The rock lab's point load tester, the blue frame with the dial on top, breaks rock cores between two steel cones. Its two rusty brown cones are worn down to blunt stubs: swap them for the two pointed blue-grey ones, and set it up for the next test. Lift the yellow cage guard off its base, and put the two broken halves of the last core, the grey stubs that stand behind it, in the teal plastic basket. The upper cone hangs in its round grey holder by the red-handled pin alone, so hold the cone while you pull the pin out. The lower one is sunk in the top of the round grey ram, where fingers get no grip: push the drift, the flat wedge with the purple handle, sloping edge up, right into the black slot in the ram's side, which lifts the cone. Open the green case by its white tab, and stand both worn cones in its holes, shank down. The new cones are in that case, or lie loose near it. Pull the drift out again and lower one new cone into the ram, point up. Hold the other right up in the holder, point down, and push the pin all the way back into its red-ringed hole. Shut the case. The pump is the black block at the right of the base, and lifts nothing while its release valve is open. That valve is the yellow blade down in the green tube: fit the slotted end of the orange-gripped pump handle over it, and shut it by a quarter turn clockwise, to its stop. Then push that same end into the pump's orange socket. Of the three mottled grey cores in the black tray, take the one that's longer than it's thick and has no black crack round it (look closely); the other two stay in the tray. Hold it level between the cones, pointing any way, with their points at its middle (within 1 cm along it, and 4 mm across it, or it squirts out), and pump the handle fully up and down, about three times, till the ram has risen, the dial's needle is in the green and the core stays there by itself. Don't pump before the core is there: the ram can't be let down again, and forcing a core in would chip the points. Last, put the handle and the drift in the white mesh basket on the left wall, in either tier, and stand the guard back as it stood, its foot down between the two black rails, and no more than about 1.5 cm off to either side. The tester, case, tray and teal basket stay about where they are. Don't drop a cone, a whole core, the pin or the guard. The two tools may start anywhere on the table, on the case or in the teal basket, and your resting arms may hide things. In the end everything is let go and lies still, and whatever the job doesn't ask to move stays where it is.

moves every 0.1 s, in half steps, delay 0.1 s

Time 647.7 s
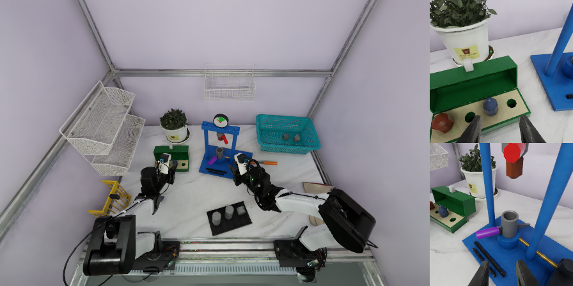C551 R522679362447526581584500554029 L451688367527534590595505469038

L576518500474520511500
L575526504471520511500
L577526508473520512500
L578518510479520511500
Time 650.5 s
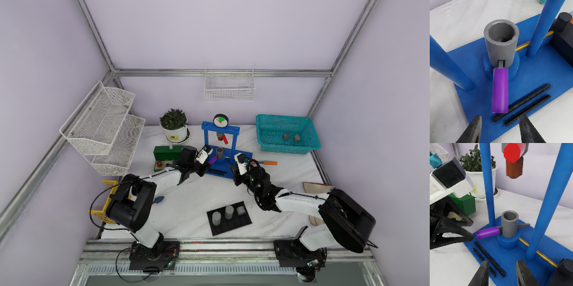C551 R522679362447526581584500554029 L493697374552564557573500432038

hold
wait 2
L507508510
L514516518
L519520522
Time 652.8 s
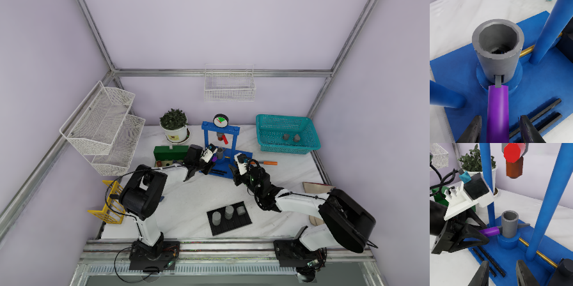C551 R522679362447526581584500554029 L499703380553564556573500431038

hold
hold
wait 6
L501502498499500502462
L501502498499500502462
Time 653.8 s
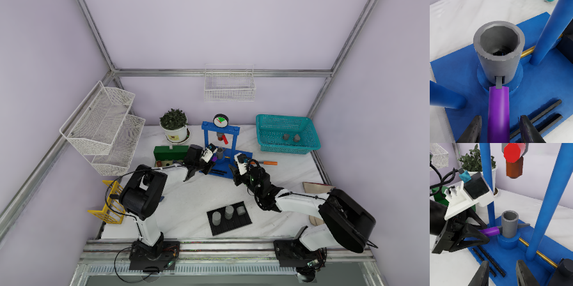C551 R522679362447526581584500554029 L499703380553564556573500431028

L501502498499500502481
L498502499500500500481
L498502499500500500481
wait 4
L487478490502498501490
L478452483504498501490
L468454470502498504490
L462456464499500504490
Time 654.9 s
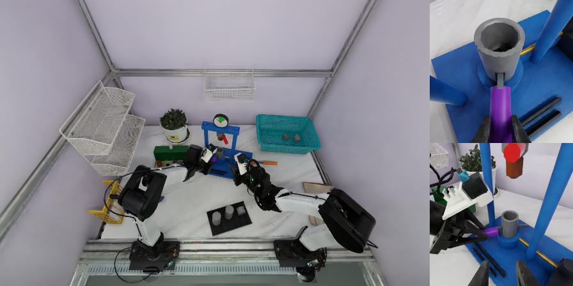C551 R522679362447526581584500554029 L497702378551565556573500432019

L461460462
L459464461506502499490
L457470457508502499490
L456474456507502498490
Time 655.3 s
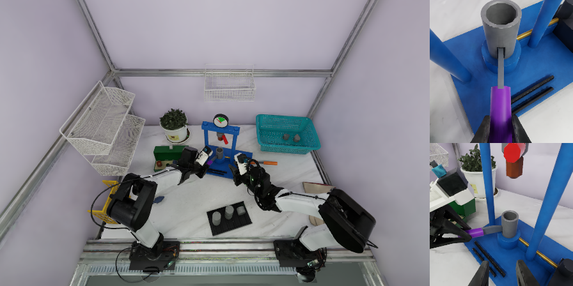C551 R522679362447526581584500554029 L491700372549568555574501433019

L454480455506502499490
L454484455
L459458461
L467432467506500499490
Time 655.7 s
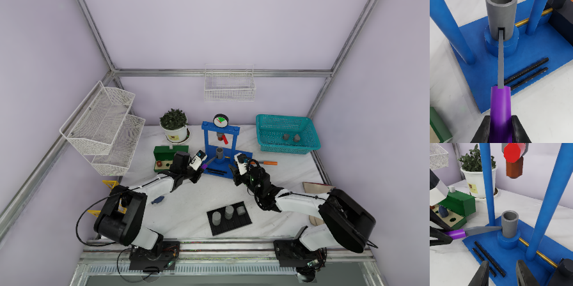C551 R522679362447526581584500554029 L484698365549567555574501433019

L469396468507496498490
L464376468507492498490
L453362472505486496490
L442362473504482498490
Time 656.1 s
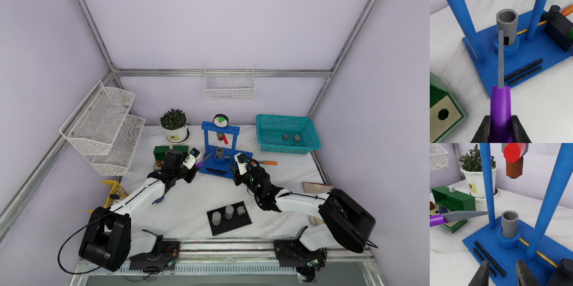C551 R522679362447526581584500554029 L479684361548564560576504435019

L433374472501480498490
L428382470497480500490
L423388472496480499490
L422386473498480499490
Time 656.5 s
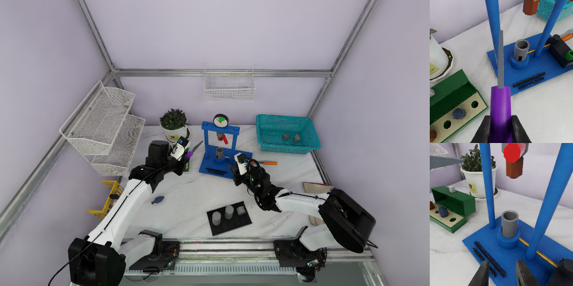C551 R522679362447526581584500554029 L469662360542561568583506444019

L422406483494482498490
L423422492488484499490
L421422498490486497490
L421420498492488497490
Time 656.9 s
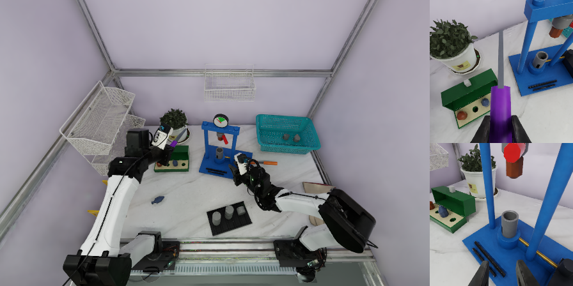C551 R522679362447526581584500554029 L454646362532561573590505457019

L418412495498488496490
L421406495502488497490
L418410502502488497490
L415418505501488496490
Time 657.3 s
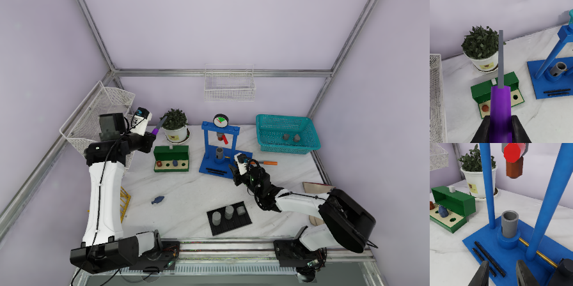C551 R522679362447526581584500554029 L438631366522560577595504469019

L424434507502490494490
L435448506502492494490
L446456504502494494490
L470466500
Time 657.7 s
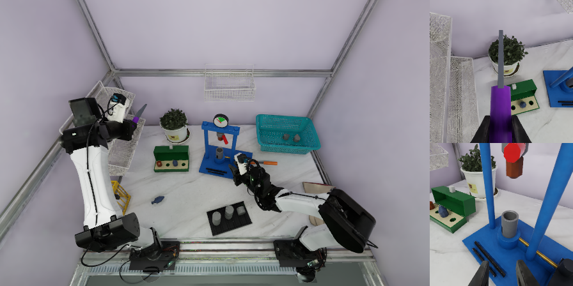C551 R522679362447526581584500554029 L422621370514559580598504480019

L466470504505496496490
L460472510505494496490
L440464519507488498490
L456470514507492498490
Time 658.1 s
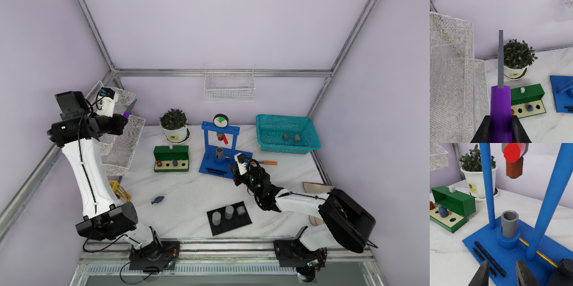C551 R522679362447526581584500554029 L413617373510557581599503486019

L458482516506490495490
L454488520506486495490
L437484533511480496490
L431482538518474499490
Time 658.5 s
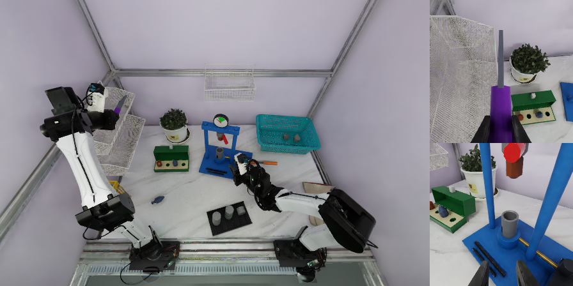C551 R522679362447526581584500554029 L404616377505557582600502493019

L431478538528466503490
L443500535518474503490
L454516530506482502490
L464514528502490501490
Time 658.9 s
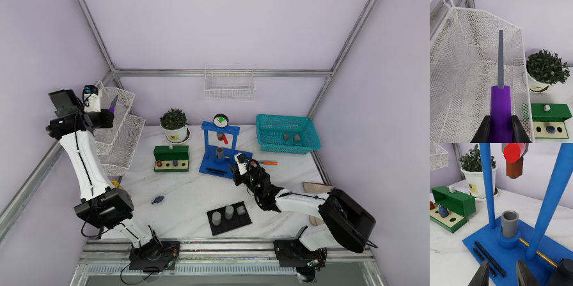C551 R522679362447526581584500554029 L395621383496555583600500505019

L470528522494494501490
L475532516490496500490
L480524507490498503490
L484518501489498504490
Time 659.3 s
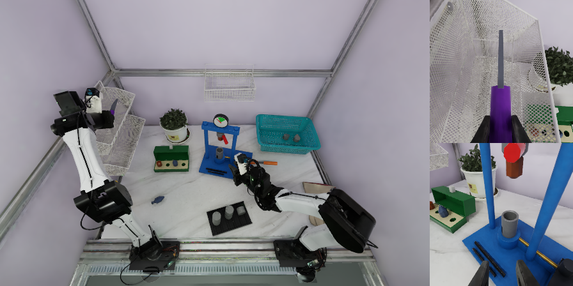C551 R522679362447526581584500554029 L391629388495559580600498508019

L489506494492500504490
L490510493492500504490
L492512494490500503490
L492514494490500503490
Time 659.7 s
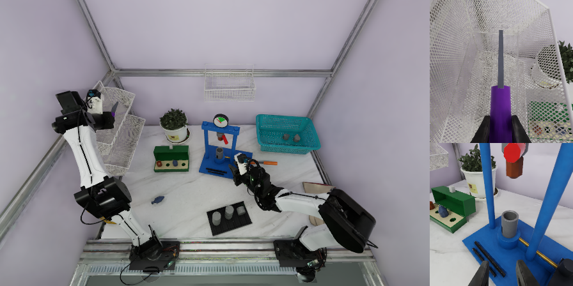C551 R522679362447526581584500554029 L389632389494563577600499509019

L492508494493500502490
L495508494493500502490
L495504494495500504490
L494504495495500504490
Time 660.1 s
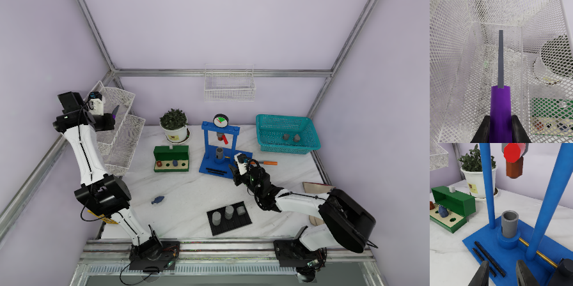C551 R522679362447526581584500554029 L388636389494567574600499509019

L494508495493502502490
L495508496493502502490
L496502495
L498496493
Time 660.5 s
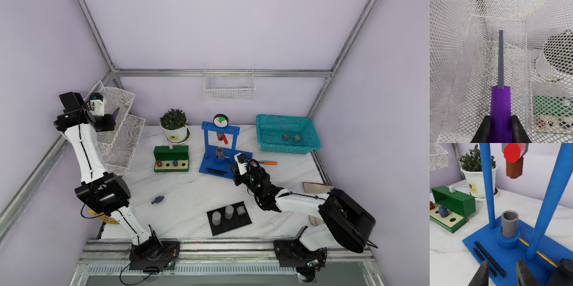C551 R522679362447526581584500554029 L388638389494569572600499509019

L500490493
L499488494
L499488494
L499488494
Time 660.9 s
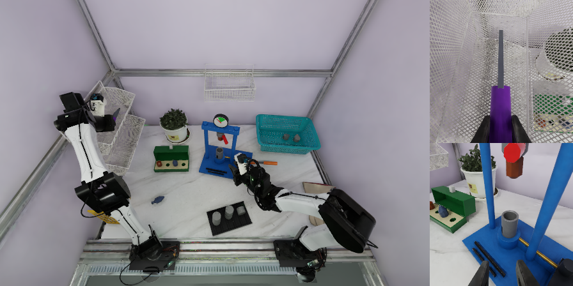C551 R522679362447526581584500554029 L387639389494570571600499509019

L499490494
L498494496
L498498496
L498496496
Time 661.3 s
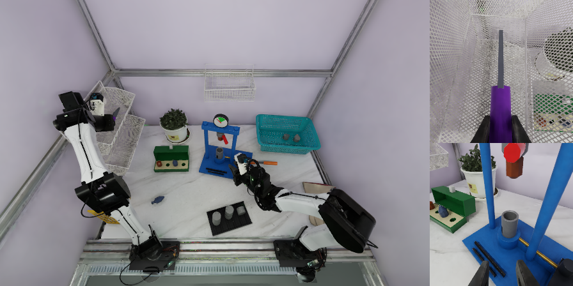C551 R522679362447526581584500554029 L388638389494570571600500508019

hold
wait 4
L502498501502500501517
L502498501502500501517
L500498500502500501515
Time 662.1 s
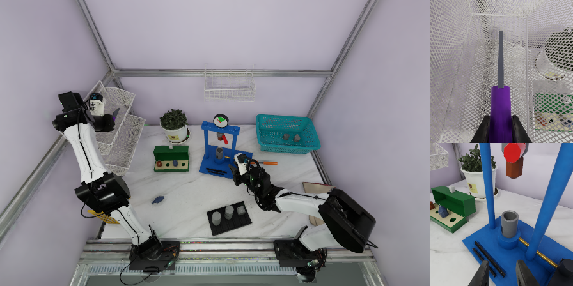C551 R522679362447526581584500554029 L387638388494570571600500508027

hold
hold
hold
L510472490509500502500
